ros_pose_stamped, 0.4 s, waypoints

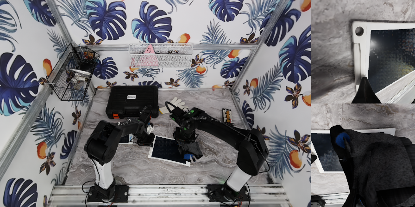R 231 -80 127, -3 7 -100, -24 -97 -6, 23. L 259 88 18, -12 -44 -89, -18 -87 45, 0. Camera -121 60 897, 63 0 -77, 0 -100 -1
right_pose: {position: {x: 0.2306, y: -0.0795, z: 0.1268}, orientation: {x: -0.992, y: 0.120, z: 0.018, w: 0.035}}
right_gripper: {position: 0.0229}
left_pose: {position: {x: 0.2587, y: 0.0884, z: 0.0179}, orientation: {x: 0.967, y: -0.101, z: -0.039, w: 0.229}}
left_gripper: {position: 0.0000}

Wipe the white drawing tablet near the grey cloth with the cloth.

right_pose: {position: {x: 0.2352, y: -0.0808, z: 0.1341}, orientation: {x: -0.992, y: 0.123, z: 0.007, w: 0.040}}
right_gripper: {position: 0.0000}
